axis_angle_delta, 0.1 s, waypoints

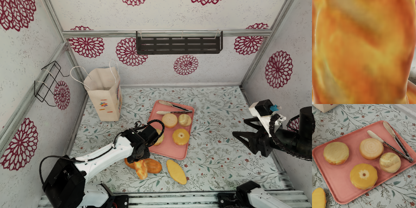R 135 -199 427, 66 54 -52, 66 -75 5, 59. L 191 163 98, 22 7 -97, 28 -96 0, 48. Camera -136 78 881, 64 -1 -77, -2 -100 -1

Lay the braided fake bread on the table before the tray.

right position: 0.0 0.0 0.0; rotation: -0.61 0.71 0.34 0.5; gripper: 6.0
left position: -0.1 -3.9 -0.5; rotation: 0.22 -0.02 -0.97 2.4; gripper: 4.2
